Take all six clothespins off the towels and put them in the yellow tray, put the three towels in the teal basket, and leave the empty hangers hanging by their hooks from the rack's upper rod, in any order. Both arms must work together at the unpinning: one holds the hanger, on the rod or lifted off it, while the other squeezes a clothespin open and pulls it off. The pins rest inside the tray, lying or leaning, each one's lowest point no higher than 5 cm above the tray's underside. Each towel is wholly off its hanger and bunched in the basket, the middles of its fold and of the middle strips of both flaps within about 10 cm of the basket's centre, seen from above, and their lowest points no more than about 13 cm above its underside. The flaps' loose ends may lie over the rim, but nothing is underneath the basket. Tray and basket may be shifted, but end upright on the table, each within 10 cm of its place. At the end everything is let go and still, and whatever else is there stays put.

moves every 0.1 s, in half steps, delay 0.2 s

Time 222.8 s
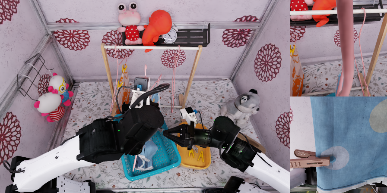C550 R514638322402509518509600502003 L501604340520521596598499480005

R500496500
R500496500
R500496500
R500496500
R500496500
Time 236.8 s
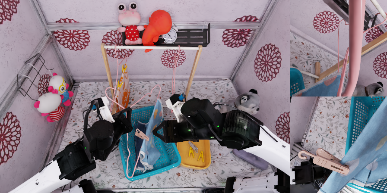C550 R511635322432566532573556539055 L485628344538517591568428485005

R482480501551466506500
R483480498551466506494
R481478499552466508494
R482478496552466508494
R482478496552466508500
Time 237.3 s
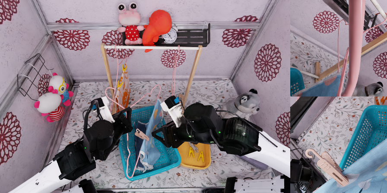C550 R509635323426557535563542566049 L485628344538517591568428485005

R481476495550464509495
R481476495550464509500
R481476495550464507495
R481476495550464507500
R484476495550464509495
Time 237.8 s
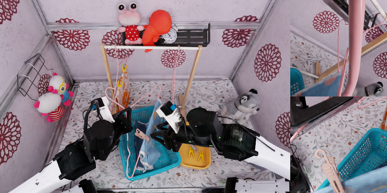C550 R506636323419548535548520585041 L485628344538517591568428485005

R484478493550462509500
R489478492537470509500
R492474490525480509500
R494474489514486508500
R497480490508490507500
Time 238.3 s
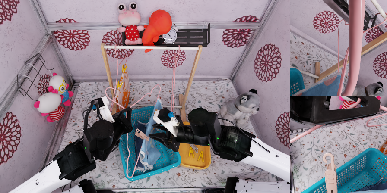C550 R503636324414540531532498595036 L485628344538517591568428485005

R499484489504492507500
R500484491504494507500
R501486493501496506500
R503492496
hold
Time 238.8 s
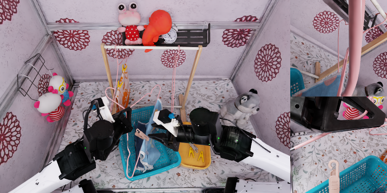C550 R503633323411536529528494596036 L485628344538517591568428485005

R500504500
R500504500
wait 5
R482510505
R465516508
R450522514
R448522513
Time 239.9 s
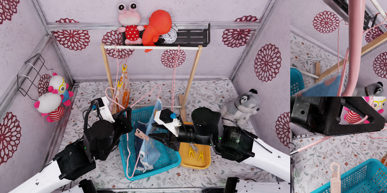C550 R502632323410535528527494596036 L485628344538517591568428485005

R458512512
R466502509
R469498510503504505500
R470498508
R474498507
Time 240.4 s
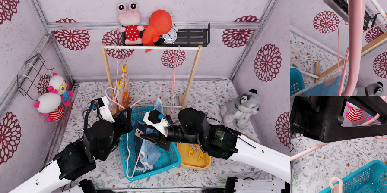C550 R495637325411537527527494596036 L485628344538517591568428485005

R477498508502502504495
R479496507500502504495
R477498508
R476498506
R480496504501502502495
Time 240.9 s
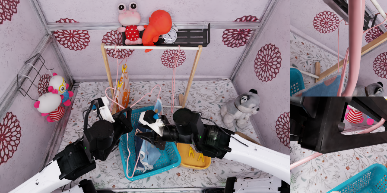C550 R492639326411536527527494596032 L485628344538517591568428485005

R486492503501502502495
R489488501501502502494
R492484502502502504494
R492484502502502504494
R491484500502502504494
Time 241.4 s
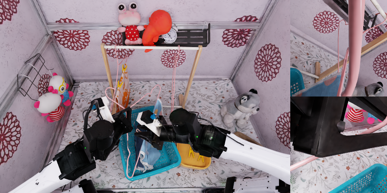C550 R490640327411537527527494596024 L485628344538517591568428485005

R491486500500502504494
R494492501499502503494
R497496504499502503494
R500496504501500502495
R500496504501502502495
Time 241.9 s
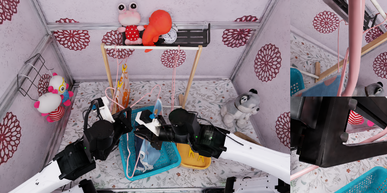C550 R489639327411536527527494596014 L485628344538517591568428485005

R500498504501500502495
R499498503500500500495
R500498504501500502507
R500498500
hold
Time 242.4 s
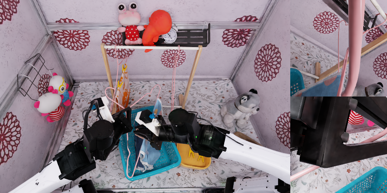C550 R489639327411536528527495596012 L485628344538517591568428485005

hold
R509494495
R517492493502500504500
R526490490503500505500
R534490488504498507500
R541492487502498508500
R543498487501498506500 L496506500
R543506487 L494512501499496507496
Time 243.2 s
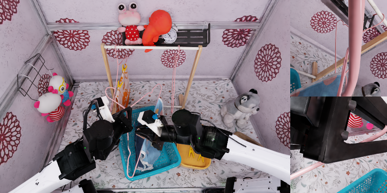C550 R490637326410532528528494596012 L486626344539516591566427484005

R545514486500500500500 L490514503499494510496
R546520488500500500500 L489514504499494510496
R548526487 L487514505499492510496
R549534489498500496500 L484512504500492509496
R544536489498500496500 L489506504501494506496
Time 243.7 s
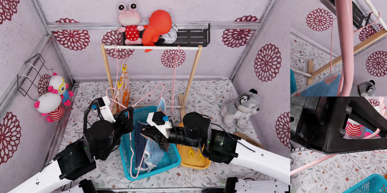C550 R495634324407524528527493596012 L487626343541516590565426483005

R532532492 L494502501
R526532493
R524532494498500496500
R526536493
R526540493495500496500 L504498500
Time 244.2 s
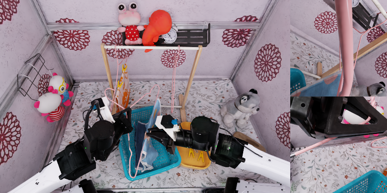C550 R500636323407521529528493596011 L485628344537518591570430485005

R524540494495498496500 L504496500
R524542494495498496500 L504494500502502495496
R520540496494498494500 L504494500502502495496
R516536496495500491500 L504492500501502493496
R511534496495500491500 L504490500501502493496
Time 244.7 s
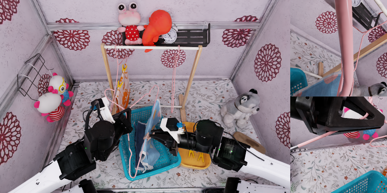C550 R503638323406518529528493596011 L485629344537518591570430486005

R511534496495500491500 L506492499
R511534496494500489500 L506492499
R511534494494500489500 L506492499
R510536497494500489500 L506492499
R508536498493500488500 L504494500
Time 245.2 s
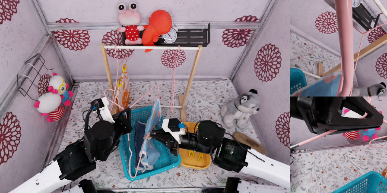C550 R504638323406516529528492596011 L485629344537518591569429486005

R504534498493500488500 L503494501
R502532499494500489500 L502494499
R500528500494500489500 L502492499
R500526500495500491500 L502492499
R500524500495500491500 L502490499
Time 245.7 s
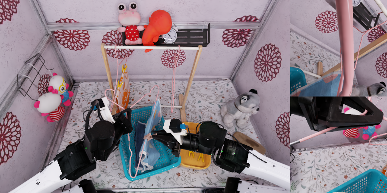C550 R505639322406517529528493596011 L485629344537518591569429486005

R498522501496500493500 L502488499
R498518501497500495500 L502488499
R498514501 L502488499
R500510500 L502488499
R500508500 L502488499
